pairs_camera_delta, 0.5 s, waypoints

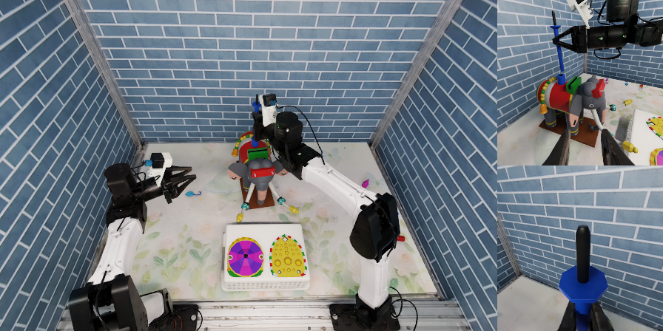R 27 -170 816, -44 -66 61, 90 -33 29, 12. L -176 25 728, 86 -35 37, 50 68 -54, 31. Camera 882, 1 -64 -77

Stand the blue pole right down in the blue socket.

R: position x=+1 y=+6 z=+14 rotation rx=+2.7 ry=-1.0 rz=+0.8 grip=-12 | L: grip=-1
